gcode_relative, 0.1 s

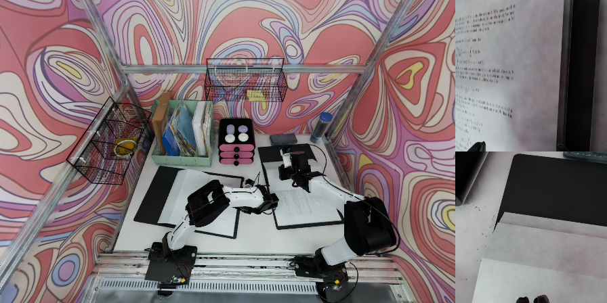R 404 -168 110, 68 23 -70, 32 -95 0, 1. L 242 58 34, 42 52 -75, -5 -81 -58, 43. Camera -143 38 891, 63 8 -77, 9 -100 -2

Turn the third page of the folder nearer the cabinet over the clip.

T1 G91 G1 X0.0 Y0.0 Z0.0 A0.0 B0.0 C0.0 S1.3
T2 G91 G1 X5.7 Y2.4 Z2.2 A0.0 B0.1 C-0.4 S44.1
